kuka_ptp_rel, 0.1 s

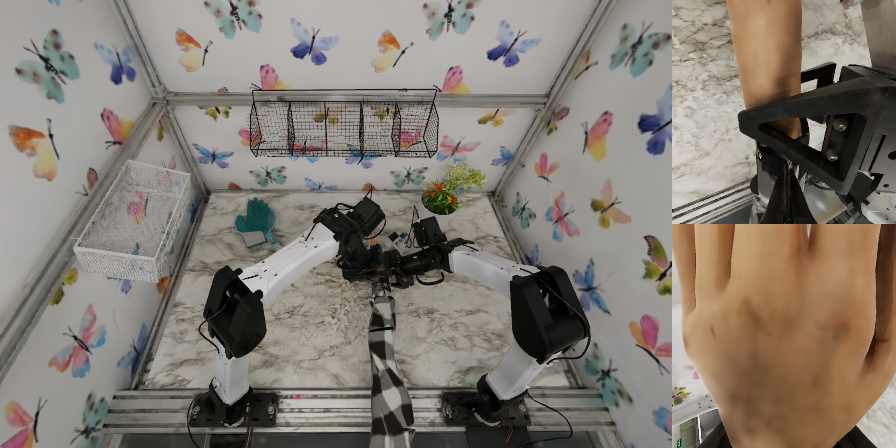R joints 21 99 62 -27 -51 33, 301 -53 127, -1 83 -56, -1 -56 -83, 61. L joints -45 109 103 -64 21 -51, 263 -38 190, -3 -47 -88, 5 -88 46, 2. Camera -122 70 881, 63 -1 -78, -1 -100 1

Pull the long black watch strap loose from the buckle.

R: GRIP(20.8)
L: PTP_REL {A1 -0.07, A2 0.03, A3 0.03, A4 0.13, A5 -0.07, A6 -0.07}
L: GRIP(0.0)
